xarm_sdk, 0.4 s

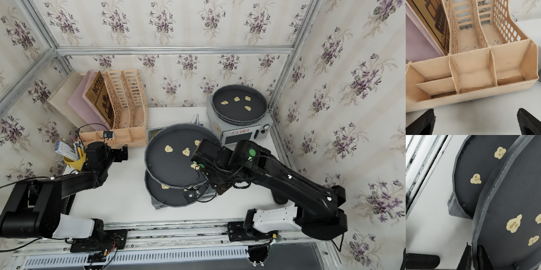R 117 -125 269, 31 21 -93, 76 53 38, 5. L 385 292 106, 89 1 -45, -4 -99 -10, 88. Camera -151 -71 844, 62 -6 -78, -7 -100 2
right.set_servo_cartesian([117.1, -124.9, 269.2, 158.0, -0.1, 124.6])
right.set_gripper_position(46)
left.set_servo_cartesian([385.1, 291.6, 106.5, -167.1, -62.6, -13.8])
left.set_gripper_position(850)

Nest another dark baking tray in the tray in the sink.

right.set_servo_cartesian([83.6, -89.9, 272.5, 152.9, -0.3, 124.4])
right.set_gripper_position(0)
left.set_servo_cartesian([385.2, 291.6, 106.7, -167.1, -62.7, -13.8])
